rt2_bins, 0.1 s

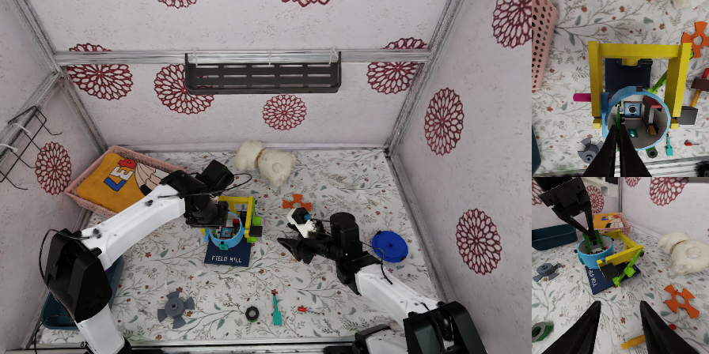R 288 -119 155, 53 76 -38, 83 -56 1, 50. L 325 86 166, 29 -5 -95, -9 -100 3, 2. Camera -136 -55 900, 65 -1 -76, -2 -100 0

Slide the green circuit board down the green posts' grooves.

0 128 128 128 128 128 128 108 128 128 127 128 128 128 255
